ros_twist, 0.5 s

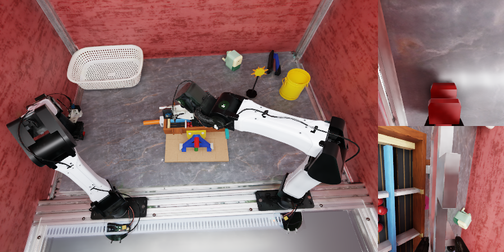R 294 10 222, 71 17 -68, 68 7 73, 24. L 295 508 17, 5 -1 -100, -2 -100 1, 14. Camera -133 34 831, 49 0 -87, -5 -100 -2

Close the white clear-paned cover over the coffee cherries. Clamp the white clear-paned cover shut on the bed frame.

right_twist: {linear: {x: -0.060, y: 0.001, z: -0.048}, angular: {x: -0.02, y: -0.23, z: 0.02}}
right_gripper: {position: 0.021}
left_twist: {linear: {x: 0.000, y: 0.000, z: 0.000}, angular: {x: 0.00, y: 0.00, z: 0.00}}
left_gripper: {position: 0.000}
